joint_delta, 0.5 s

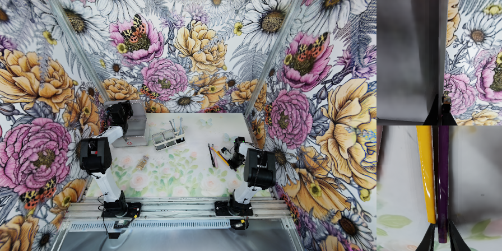R joints -12 95 48 -44 -1 -48, 244 -355 13, -1 1 -100, 58 -81 -1, 23. L joints 4 111 77 32 0 -90, 589 342 283, 100 7 -4, 3 0 100, 3. Camera -149 -51 902, 65 -1 -76, -1 -100 0

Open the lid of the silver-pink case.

R500500500500500500501 L500525578382501497497
